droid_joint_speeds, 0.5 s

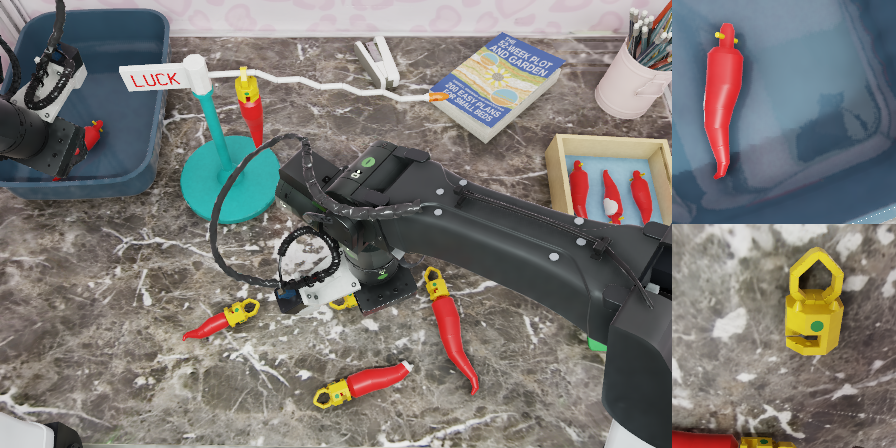R joints 50 110 87 -69 9 -60, 240 -45 83, 7 -11 -99, 93 37 3, 45. L joints 10 96 76 -43 4 31, 406 368 139, 46 1 -89, -32 -93 -18, 47. Camera -2 3 716, 46 1 -89, 1 -100 0

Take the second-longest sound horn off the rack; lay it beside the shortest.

[0.00, 0.00, 0.00, 0.00, 0.00, 0.00, 0.48, -0.11, -0.74, -0.72, 0.39, 0.09, -0.30, 0.47]
